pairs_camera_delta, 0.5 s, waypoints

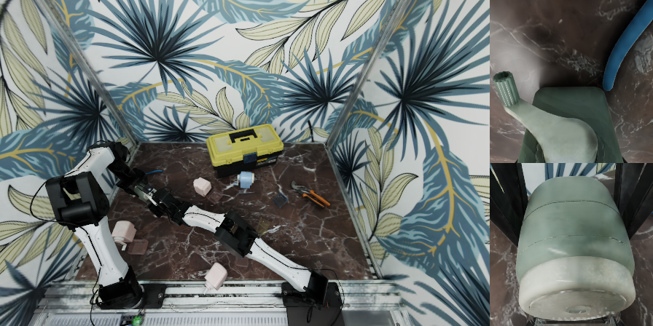R -420 171 856, -78 -10 61, 51 -67 54, 48. L -466 122 836, 20 68 71, 48 -70 53, 55. Camera 801, 1 -62 -78

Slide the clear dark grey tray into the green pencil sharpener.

R: position x=-8 y=-2 z=+6 rotation rx=-0.5 ry=+0.3 rz=-1.1 grip=-43 | L: position x=+11 y=+12 z=-1 rotation rx=-3.0 ry=+3.2 rz=-0.8 grip=-41
